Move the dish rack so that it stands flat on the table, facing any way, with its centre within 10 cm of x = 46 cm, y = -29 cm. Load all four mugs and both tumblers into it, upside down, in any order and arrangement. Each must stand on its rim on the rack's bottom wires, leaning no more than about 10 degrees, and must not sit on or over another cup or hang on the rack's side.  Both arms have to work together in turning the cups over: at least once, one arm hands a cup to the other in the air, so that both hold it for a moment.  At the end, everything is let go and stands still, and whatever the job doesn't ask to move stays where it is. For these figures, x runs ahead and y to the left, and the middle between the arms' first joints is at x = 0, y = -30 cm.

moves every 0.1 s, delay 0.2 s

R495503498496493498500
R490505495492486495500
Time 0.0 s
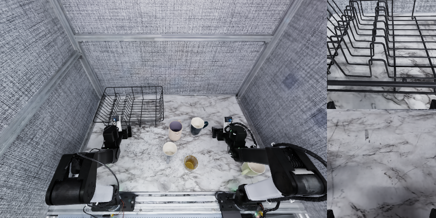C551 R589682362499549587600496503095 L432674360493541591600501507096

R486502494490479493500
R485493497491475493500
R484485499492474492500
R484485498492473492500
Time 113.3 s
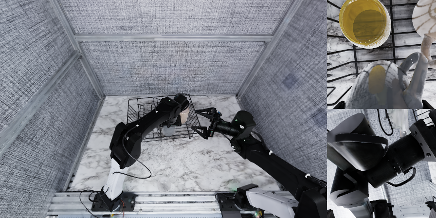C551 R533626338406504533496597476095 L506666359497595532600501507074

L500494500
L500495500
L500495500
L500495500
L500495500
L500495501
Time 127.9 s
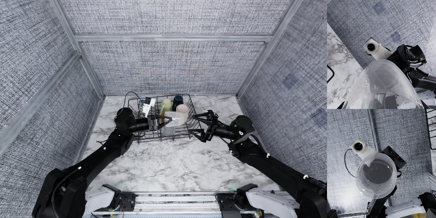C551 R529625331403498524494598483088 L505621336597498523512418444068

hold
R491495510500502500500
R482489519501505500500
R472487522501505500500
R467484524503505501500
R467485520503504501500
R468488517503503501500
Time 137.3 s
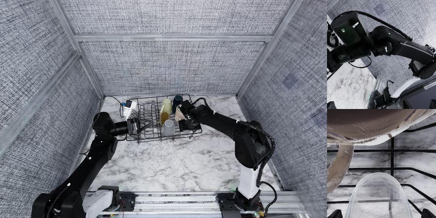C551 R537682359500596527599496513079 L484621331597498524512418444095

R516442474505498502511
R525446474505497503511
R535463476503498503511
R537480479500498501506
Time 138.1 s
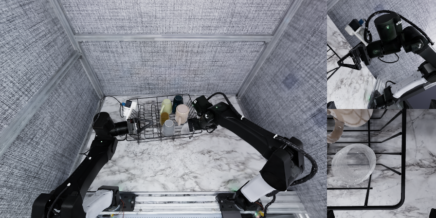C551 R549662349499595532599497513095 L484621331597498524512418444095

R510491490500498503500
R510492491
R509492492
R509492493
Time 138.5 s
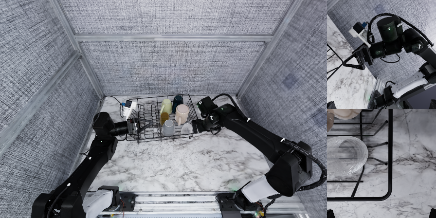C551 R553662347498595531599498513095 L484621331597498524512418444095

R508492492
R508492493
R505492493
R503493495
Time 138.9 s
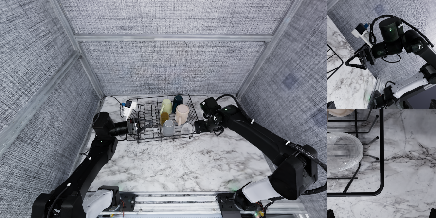C551 R556662345498595531599498513095 L484621331597498524512418444095

R501493496
R501494496
R501494496
R501494496
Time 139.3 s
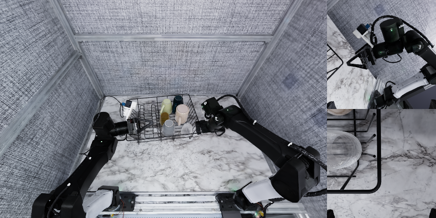C551 R557661345498595531599498513095 L484621331597498524512418444095

R500494496
R500496497
R500499498
hold
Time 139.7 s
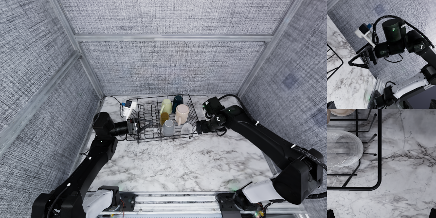C551 R557660344496595532599500514095 L484621331597498524512418444095

hold
hold
hold
hold
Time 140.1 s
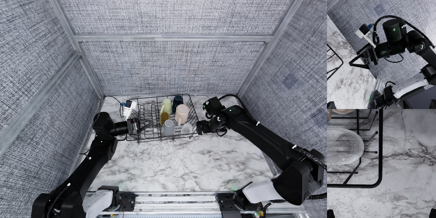C551 R557660344495595531599500515095 L484621331597498524512418444095

hold
hold
hold
hold
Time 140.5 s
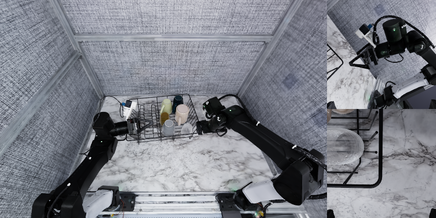C551 R557660344495595531599500515095 L484621331597498524512418444095

hold
hold
hold
hold
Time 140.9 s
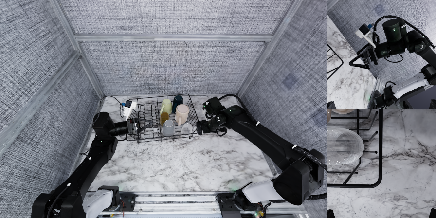C551 R557660344495595531599500515095 L484621331597498524512418444095

hold
hold
hold
hold
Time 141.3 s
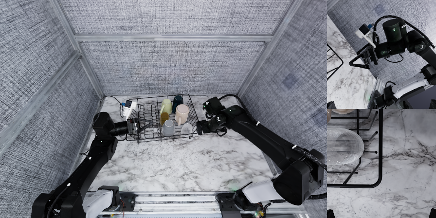C551 R557660344495595531599500515095 L484621331597498524512418444095

done
